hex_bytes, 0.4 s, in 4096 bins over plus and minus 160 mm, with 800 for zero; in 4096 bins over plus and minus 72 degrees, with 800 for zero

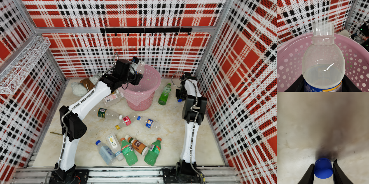R 320 856 630, 3 99 12, 99 -1 -17, 31. L -6 589 623, 52 49 70, 80 0 -59, 54. Camera 878, 0 77 64, 100 0 0

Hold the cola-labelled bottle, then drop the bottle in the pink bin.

8078037F68037FE8006BC7FE7FB7FC8088017F9000
